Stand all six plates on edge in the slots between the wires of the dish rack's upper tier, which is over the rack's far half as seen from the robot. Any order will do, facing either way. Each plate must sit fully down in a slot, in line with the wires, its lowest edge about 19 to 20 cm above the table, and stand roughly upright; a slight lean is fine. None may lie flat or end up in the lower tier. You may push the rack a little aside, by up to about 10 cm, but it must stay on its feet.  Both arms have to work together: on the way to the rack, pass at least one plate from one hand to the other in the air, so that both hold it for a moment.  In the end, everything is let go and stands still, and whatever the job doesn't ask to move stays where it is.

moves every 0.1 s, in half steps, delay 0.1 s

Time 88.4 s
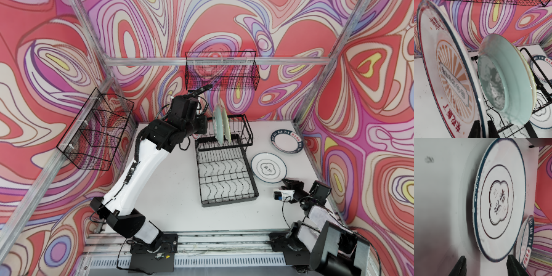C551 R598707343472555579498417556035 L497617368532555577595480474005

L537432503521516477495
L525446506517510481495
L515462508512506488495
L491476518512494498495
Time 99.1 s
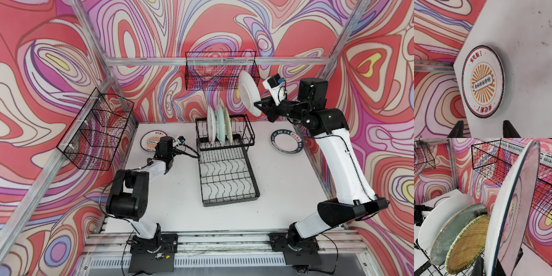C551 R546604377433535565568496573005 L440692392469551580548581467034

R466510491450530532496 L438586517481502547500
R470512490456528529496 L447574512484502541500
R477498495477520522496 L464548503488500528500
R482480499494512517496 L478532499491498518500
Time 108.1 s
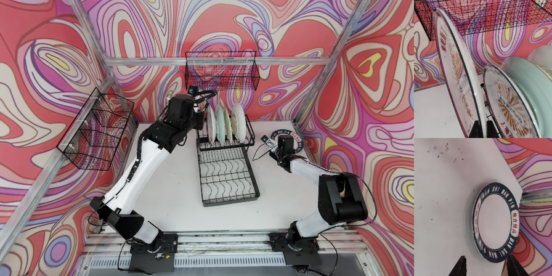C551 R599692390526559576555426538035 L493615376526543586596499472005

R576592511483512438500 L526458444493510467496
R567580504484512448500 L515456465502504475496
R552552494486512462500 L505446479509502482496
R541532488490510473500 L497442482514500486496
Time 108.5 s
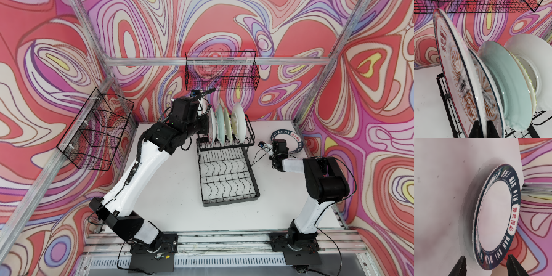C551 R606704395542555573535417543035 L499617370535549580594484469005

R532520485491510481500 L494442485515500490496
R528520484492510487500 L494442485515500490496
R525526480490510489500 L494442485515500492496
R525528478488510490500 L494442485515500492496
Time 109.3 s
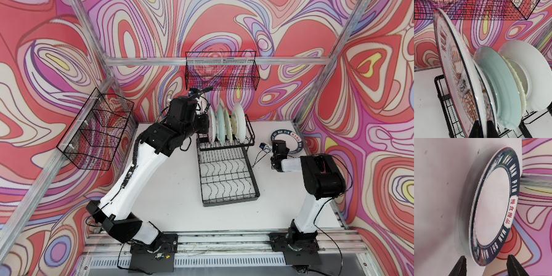C551 R611706395549551570529414542035 L499612367537545581593481468005

R500512490 L501492508
R499508494 L505504509
R498504498 L506514511
L507516509
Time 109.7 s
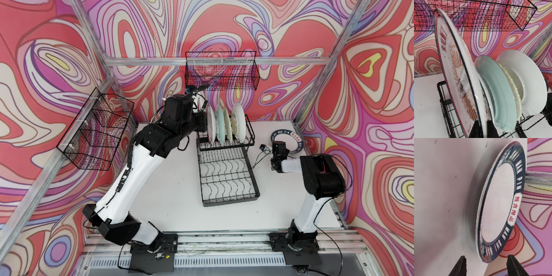C551 R611707393550552569529415544035 L497608367537541583593480468005

L507516509
L505516509
L505512505
L502508502
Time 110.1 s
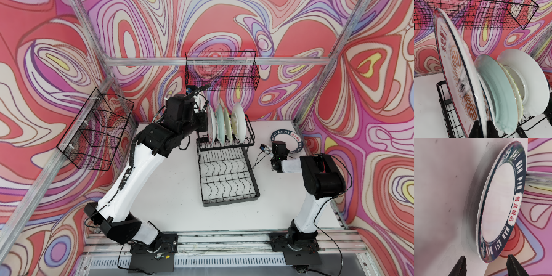C551 R611707393550553569529415544035 L498609368537542583593481468005

hold
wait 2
R501504504 L500508500
R503508506 L500512500
R510514511 L500524498
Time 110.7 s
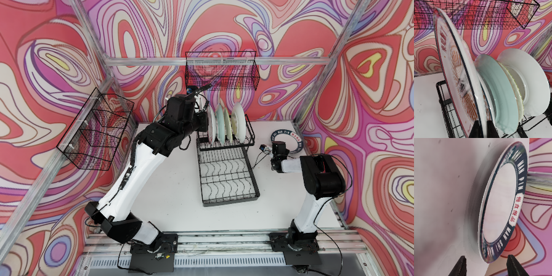C551 R611708393550553568529415545035 L498610368537543583593481468005

R513518516 L499532496
R516512528 L497538494
R518504538508500499500 L493532491
R518490550510498499500 L490528489509500495496
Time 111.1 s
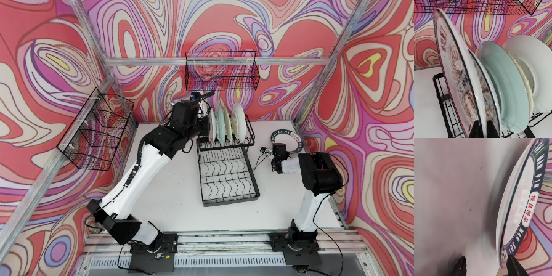C551 R613714393550556566530417548035 L500620369536547581593482469005

R519492548508498499500 L490528489511500494496
R516494540506498499500 L493528491511498492496
R514494536 L493528495509498493496
R508498527504496497489 L493524497509498493496
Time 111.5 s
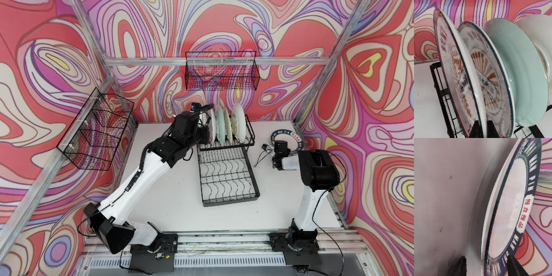C551 R617714398551554567530416545035 L499630368536547581593483469005

R505502521502496498489 L491520497509500493496
R502504514502496498482 L487514496509500493496
R498504512504498499488 L489514494507500493496
R498502510504498499481 L493512493505502493496
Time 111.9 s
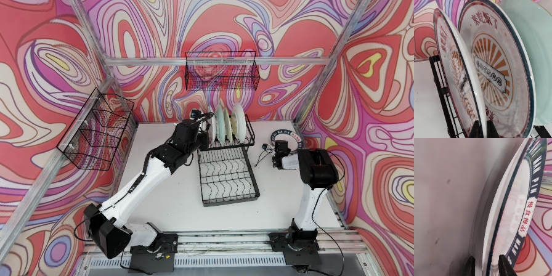C551 R617715400550555567530416546016 L498637368535545582594483470005

R498498510506498499487 L493510493503502493496
R497500507504498499495 L495504493503504493496
R497500507502498500495 L497500490503504493496
R495502507502498500495 L497500490
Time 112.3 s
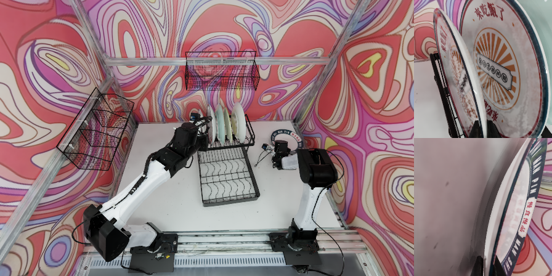C551 R618716400550554568530416545005 L497639369535543583594483470005

R495502507 L497500490
R495502507 L497500490
R495500505 L497500490
R495500505 L496500488
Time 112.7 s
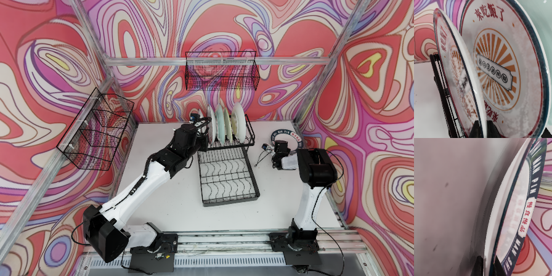C551 R618716400551553568529415545005 L497640369535542584594483469005

R496500503 L496500488
L497500490
L497498492
L499500496
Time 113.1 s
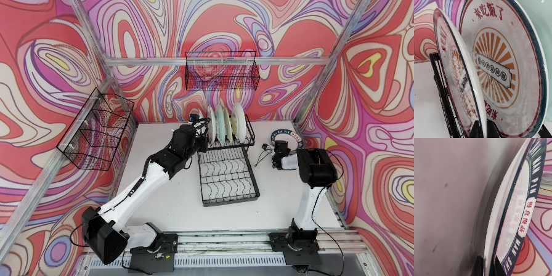C551 R618716400551553568529415544005 L497639368537542583593482468005

hold
hold
hold
hold
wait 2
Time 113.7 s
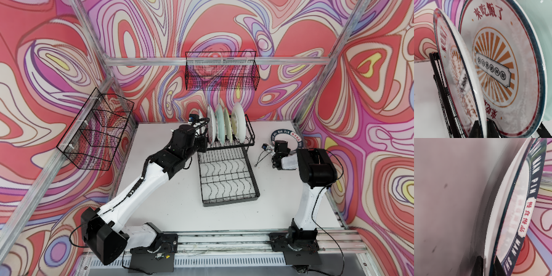C551 R618716400551553568529415544005 L497639368537542583593482468005

hold
R498494502502500500496 L500500498498500500516
R498490502504500497496 L498502498498500500516
R494478501506500497496 L498502498498500500513
R492466501507500495496 L500510500
R484448502511500492496 L497512496495498505500
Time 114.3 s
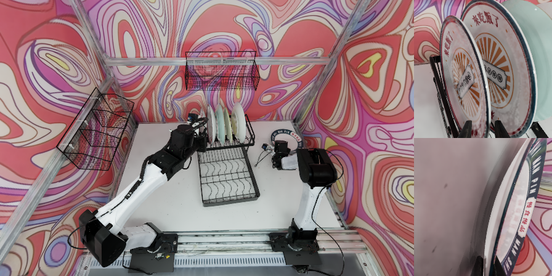C551 R618716400551553568529415544005 L497637367538540584592480467019

R478428501515500490496 L494510489495498505500
R468396501519500495496 L488502475495500505500
R466366501524500500496 L478496463495498505500
R464328505534504511496 L472488448495498505500
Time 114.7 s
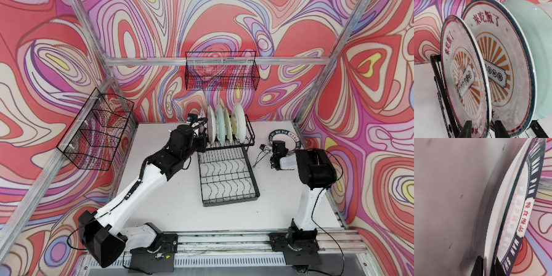C551 R613714399549554568527416547005 L496636366538540583592480467019

R465298509543508520496 L471488440495498505500
R461276510549508531496 L468494438493498507525
R457264511553508541496 L469502442491496507525
R451254507554508551496 L472508450489496510514
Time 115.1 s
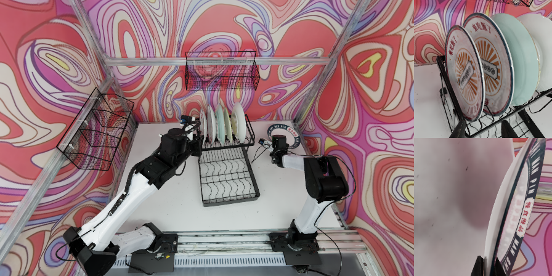C551 R606697398543554572535416542005 L493630357540536584592479466037

R447250500555506556496 L475512457489496510500
R441250487552504563496 L479516469489496510500
R440254477549502568496 L482516476491496509500
R436256467545500572496 L486516486491496509500
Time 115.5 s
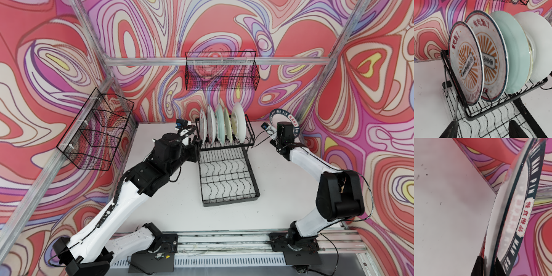C551 R598670398531552580557423529005 L490628350539538584592479466044

R435256459542498575496 L491516493493496507500
R436260451538494577496 L493516497493496507500
R435264443534492578496 L493516497493498507500
R434272435530490578496 L495516497493498507500
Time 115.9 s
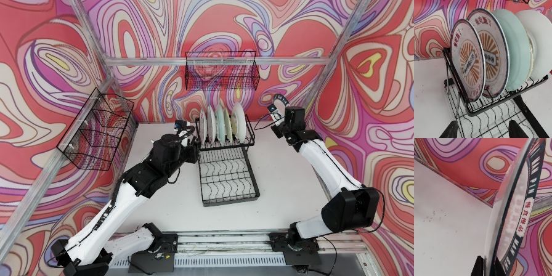C551 R587643395512551585580444523005 L489628349539539584592479467044

R430282428526486577496 L496516499495498507500
R430296424521482574496 L496514501495498507500
R430312426519480570496 L498512500497498505500
R431338432514476565496 L500508502
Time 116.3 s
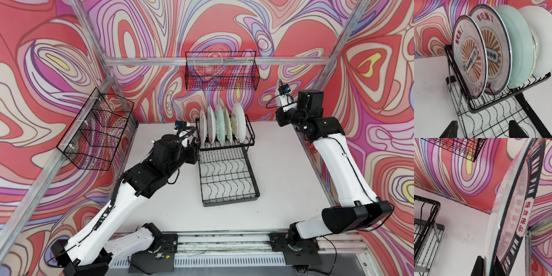C551 R577618387489548587593475525005 L488629349537541583593481468044

R426366440509472559496 L500506502
R425394447502470552496 L502504502
R426408449501466548496
R428424452502464540496
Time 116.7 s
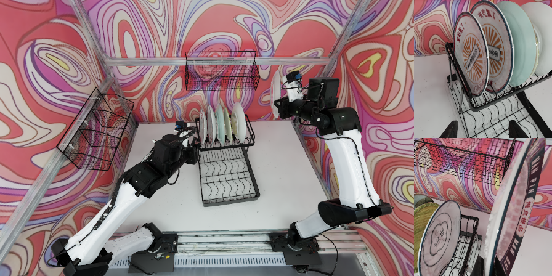C551 R567605381467546582593502536005 L488630349537542583593481468044

R432434454503464536496
R436452463504464528496
R437466471506464523496
R444480476507468519496
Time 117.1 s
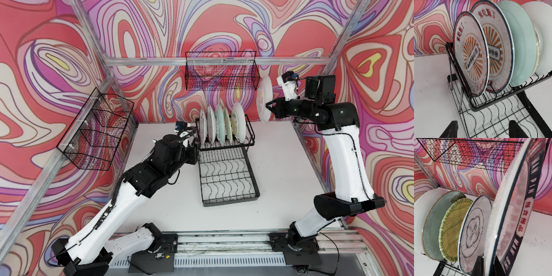C551 R559607377449550570586522546005 L488630349537542583593482468044

R451494481508472515496
R458486488514480512496
R462458492526486510496
R467434485530488512496
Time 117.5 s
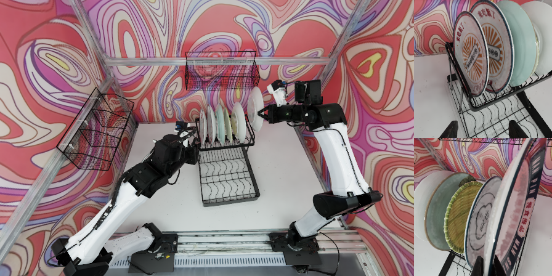C551 R554617378443555560581530550005 L488630349537542583593482468044

R468428476530486512496
R470428474528486512496
R470428474528484512496
R470428474526484512496
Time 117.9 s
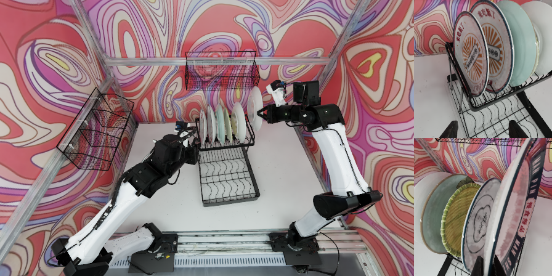C551 R553617378443555561582529550005 L488630349537542583593482468044

R470428474528484514496
R472430476526486512496
R477436479522486513496
R489452492518492509496
R512470514514504502496
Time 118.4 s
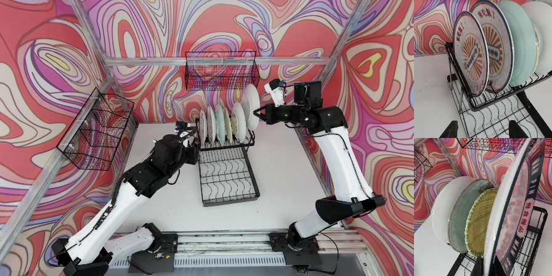C551 R547611373434548558575531559005 L488630349537542583593481468044

R519480521512510498496
R519486517510510497496
R518490513508508497496
R516494510503508495496
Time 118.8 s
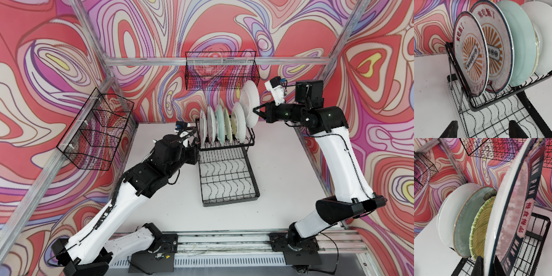C551 R547609374433544560574530561005 L488630349537542583593481468044

R513498508503506495496
R509502505501506496496
R505510503
R502512502
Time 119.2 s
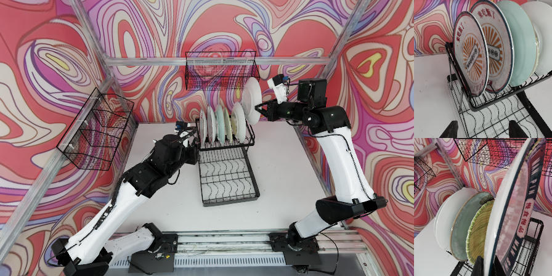C551 R549607375435543563576528559005 L488630349537542583593481468044

R500512500
R498510498
R498510498
R498510498
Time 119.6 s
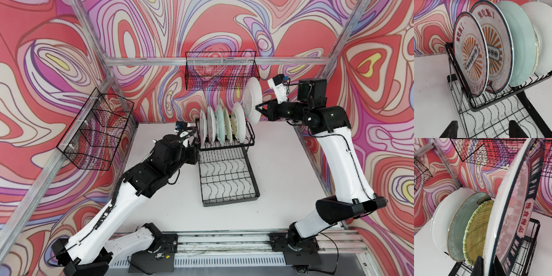C551 R549607375436543564577527558005 L488630349537542583593481468044

R498510498
R498510498
R498510498
R500508498
R500506498
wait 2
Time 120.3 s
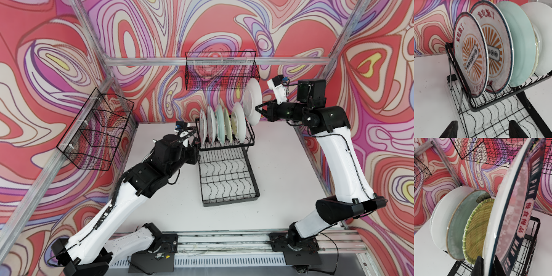C551 R549608375436544563577527558005 L488630349537542583593481468044

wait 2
R498506498
R497510496
R497520496502500500496
R497516496508502501496
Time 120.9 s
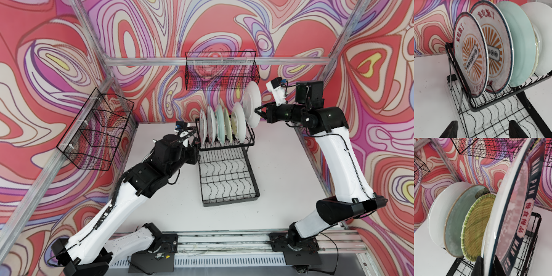C551 R549612375437547562577529557005 L488630349537542583593481468044

R498516498512502502496
R496512503516502502496
R495516509517502504496
R494522513517502504496
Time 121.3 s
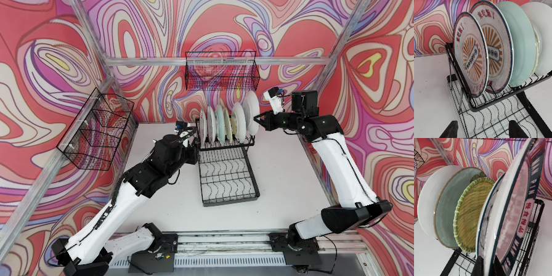C551 R550621373438550560578529556005 L488630349537542583593481468044

R494528513517502504496
R494526513517502504496
R494516513517502506496
R494510511517500506496
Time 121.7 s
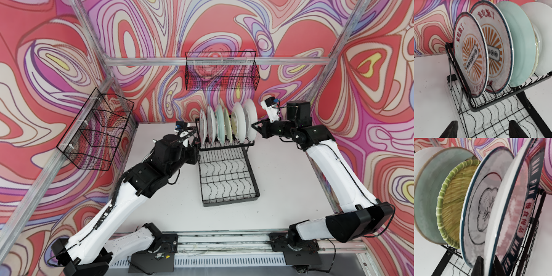C551 R550631374439550561578528556005 L488630349537542583593481468044

R498512510513500506496
R499518508509500505496
R499520508505500505496
R499520504
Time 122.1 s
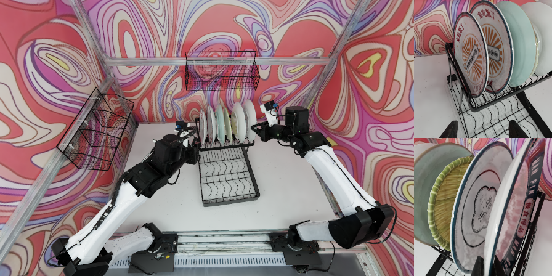C551 R550634375438546564578525558005 L488630349537542583593481468044

R498516502
R498514500
R498510498
R497508496497500505496
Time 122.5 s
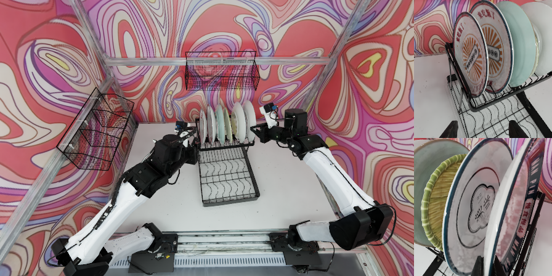C551 R550637375438544565578524558005 L488630349537542583593481468044

R497504496495500505496
R497504496495500505496
R497504496495500505496
R497504496495500505496
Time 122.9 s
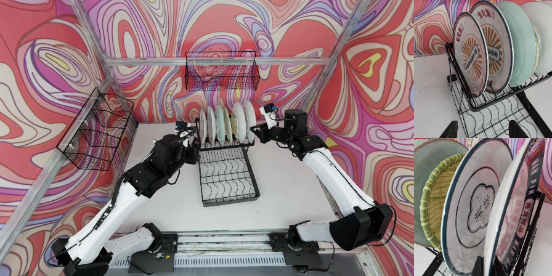C551 R550637376438544565578524558005 L488630349537542583593481468044

R497504496494500503496
R497504496
R497504496
R499504496
R497504496
R499504496496500503516
R499504496496500503516
R499504496496500501513
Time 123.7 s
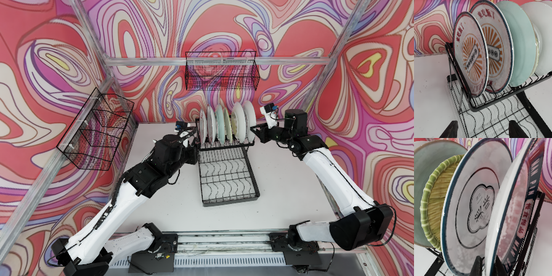C551 R549636375437543565577526558013 L488630349537542583593481468044

R504514499
R510518499495502495500
R515514494495502495500
R524506482495500495500
R534500471495500495500
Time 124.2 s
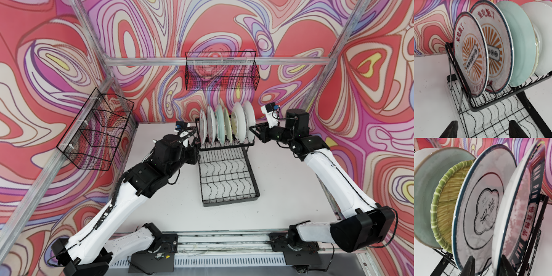C551 R549634374436541565576527559020 L488630349537542583593481468044

R544492459497500494500
R547488450497500492500
R547492448495498493525
R545496451493498493525
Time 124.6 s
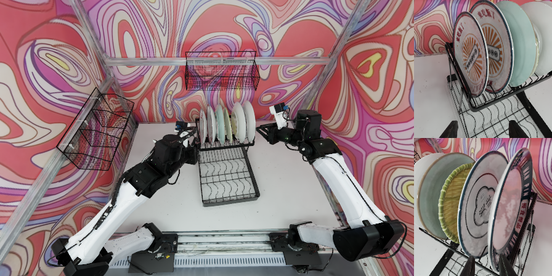C551 R556630369436540566577527558025 L488630349537542583593481468044

R538498458493498493514
R533494461495496493500
R524494468495496493500
R518496475497496494500
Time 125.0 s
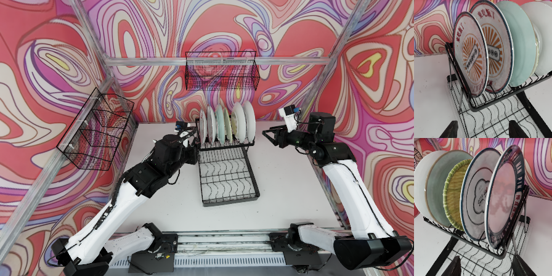C551 R562628363437541566577527557044 L488630349537542583593481468044

R509504482495496495500
R506508489495496495500
R505510493495498495500
R505506495497498494500
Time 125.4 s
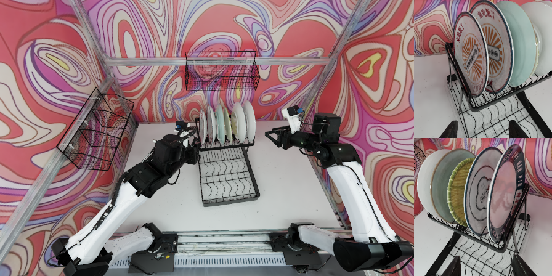C551 R563627361436541565577528558044 L488630349537542583593481468044

R506506497497500494500
R506506497
R504506499
R504506501
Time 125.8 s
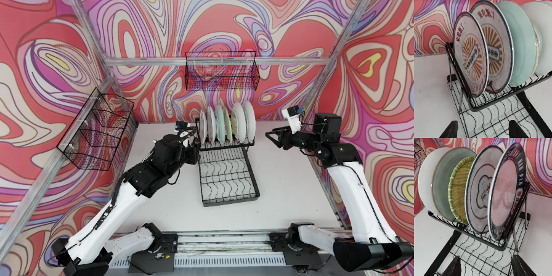C551 R563627360436542564576527559044 L488630349537542583593481468044

R503506504
R503504506
R503506506
R503504506
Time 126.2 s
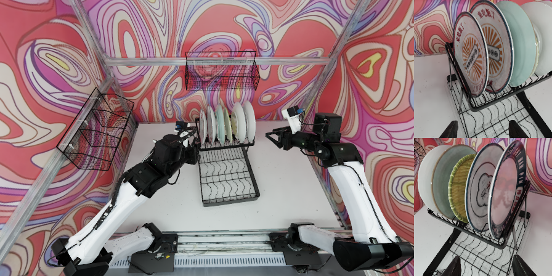C551 R563627360436543564576527559044 L488630349537542583593481468044

R503502504
hold
hold
hold
hold
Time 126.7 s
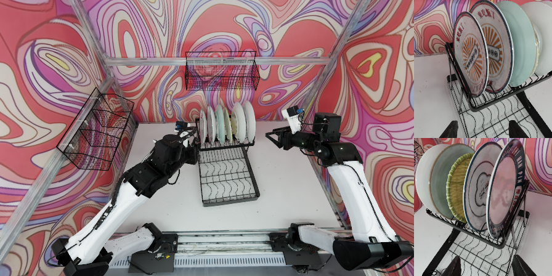C551 R564627360437544564577527558044 L488630349537542583593481468044

hold
hold
hold
hold
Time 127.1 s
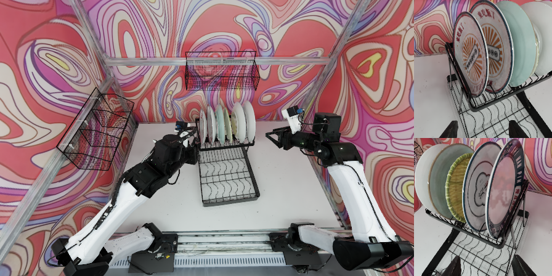C551 R564628360437544564577526558044 L488630349537542583593481468044

hold
hold
hold
hold
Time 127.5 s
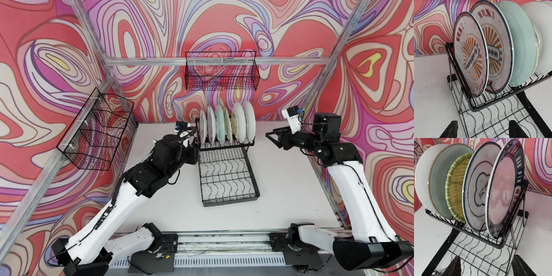C551 R564628360437544564577526558044 L488630349537542583593481468044

done
